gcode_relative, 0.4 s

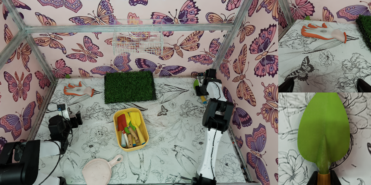R 584 -466 18, 45 -11 -88, 4 -99 14, 18. L 386 334 95, 93 9 -36, 10 -99 3, 90. Camera -107 -40 888, 63 -1 -78, -2 -100 0

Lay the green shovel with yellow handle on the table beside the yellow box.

T1 G91 G1 X0.5 Y0.3 Z-0.1 A0.0 B0.0 C0.0 S0.0
